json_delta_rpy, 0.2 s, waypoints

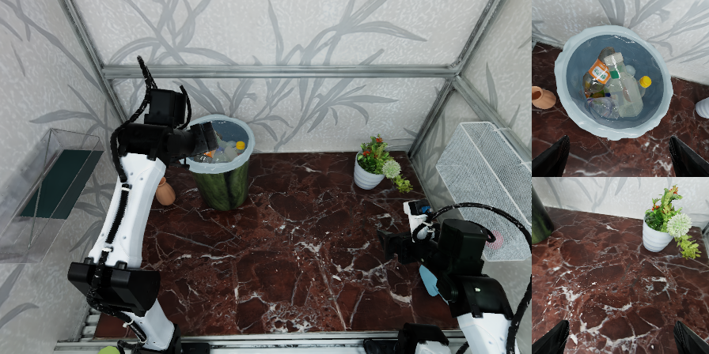R 247 -282 237, 82 18 -54, 21 -98 0, 90. L 433 232 369, 70 -12 -70, 13 -95 29, 89. Camera -109 60 886, 64 -1 -77, -1 -100 0

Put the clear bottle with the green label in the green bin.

{"right": {"position": {"x": -0.2, "y": 0.0, "z": -0.2}, "grip": 1.00}, "left": {"position": {"x": 1.7, "y": -0.5, "z": -6.7}, "rotation": {"roll": 0.4, "pitch": 1.4, "yaw": 0.5}, "grip": 0.99}}
